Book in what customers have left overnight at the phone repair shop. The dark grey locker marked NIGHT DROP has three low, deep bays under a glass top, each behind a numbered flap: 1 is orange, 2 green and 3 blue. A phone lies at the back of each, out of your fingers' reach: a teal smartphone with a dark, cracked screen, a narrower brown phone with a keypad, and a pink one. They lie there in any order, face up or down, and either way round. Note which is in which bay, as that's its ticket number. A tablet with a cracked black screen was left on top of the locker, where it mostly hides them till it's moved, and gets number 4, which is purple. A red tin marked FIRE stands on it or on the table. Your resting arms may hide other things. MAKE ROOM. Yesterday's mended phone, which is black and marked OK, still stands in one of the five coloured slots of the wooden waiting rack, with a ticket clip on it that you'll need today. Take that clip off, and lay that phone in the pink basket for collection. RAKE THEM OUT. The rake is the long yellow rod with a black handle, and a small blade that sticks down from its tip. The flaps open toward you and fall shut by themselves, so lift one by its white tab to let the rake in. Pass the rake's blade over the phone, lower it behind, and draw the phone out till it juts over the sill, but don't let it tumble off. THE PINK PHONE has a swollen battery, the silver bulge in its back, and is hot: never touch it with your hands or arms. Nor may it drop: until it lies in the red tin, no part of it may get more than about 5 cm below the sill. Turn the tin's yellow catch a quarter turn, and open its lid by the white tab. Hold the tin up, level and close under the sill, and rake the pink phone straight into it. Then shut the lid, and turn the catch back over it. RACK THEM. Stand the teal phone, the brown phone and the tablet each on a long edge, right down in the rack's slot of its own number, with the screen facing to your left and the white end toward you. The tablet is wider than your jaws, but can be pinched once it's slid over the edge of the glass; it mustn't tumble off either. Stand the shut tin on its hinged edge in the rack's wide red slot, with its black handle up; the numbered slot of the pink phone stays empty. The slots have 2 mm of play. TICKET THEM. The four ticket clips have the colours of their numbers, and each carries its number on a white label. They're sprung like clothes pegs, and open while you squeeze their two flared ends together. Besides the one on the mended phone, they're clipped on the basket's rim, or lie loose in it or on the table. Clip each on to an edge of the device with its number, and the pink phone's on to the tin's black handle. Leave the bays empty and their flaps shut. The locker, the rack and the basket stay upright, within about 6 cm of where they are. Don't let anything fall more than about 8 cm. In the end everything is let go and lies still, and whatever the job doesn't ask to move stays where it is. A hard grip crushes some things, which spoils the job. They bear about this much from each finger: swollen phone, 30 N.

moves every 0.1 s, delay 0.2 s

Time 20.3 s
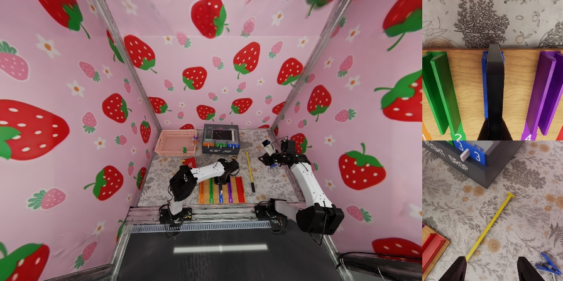C551 R590674359466577554585501552055 L521708326500600499600500499009

L500483500
L500475500
L500470501
L499477500
L499485500
L498491500
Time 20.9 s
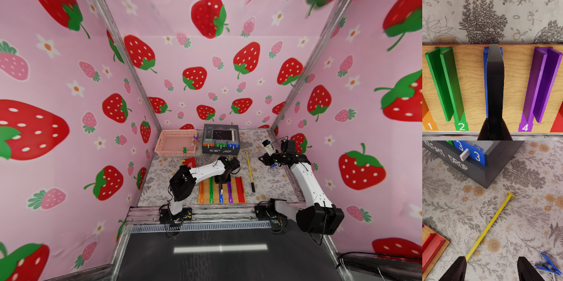C551 R590674359466577554585501552055 L521702326500600497600500500009

L498492500
L498492500
L498492500
L499492500
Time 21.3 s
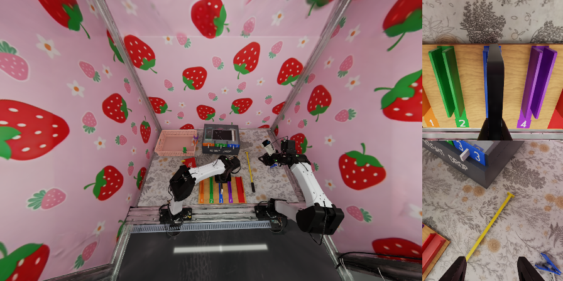C551 R590674359466577554585501552055 L521701326499600497600501500009

L500492501
L500493501
L500495501
L500498501
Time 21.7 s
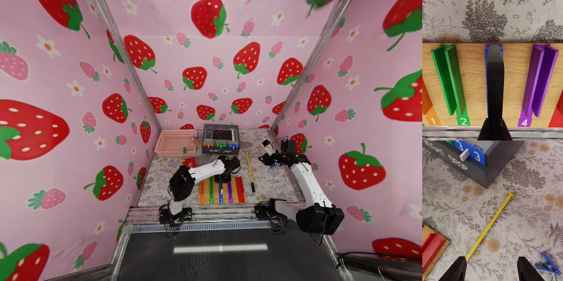C551 R590674359466577554585501552055 L521700326500600497600500500009

hold
hold
hold
hold
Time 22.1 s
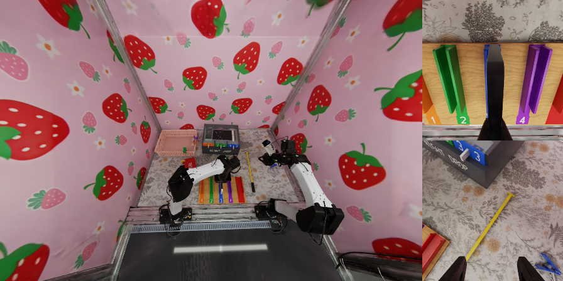C551 R590674359466577554585501552055 L521699326501600498600499500009

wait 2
L492480509503495495493
L485459517506491490493
L478440525509488486493
L473431529511485484493
L468443535510482486493
L463458540509479488493
L457480547506476490493
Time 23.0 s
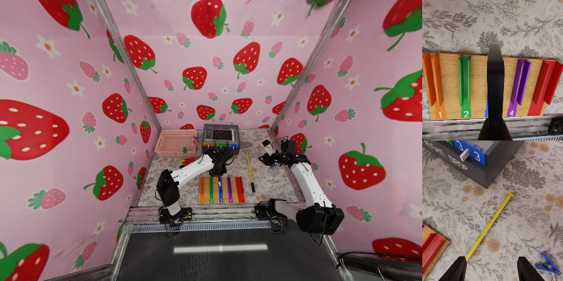C551 R590674359466577554585501552055 L513678335517598512597481513009

L455492551505474490493
L457498554505474490493
L458502554505474489493
L461502555506475489493
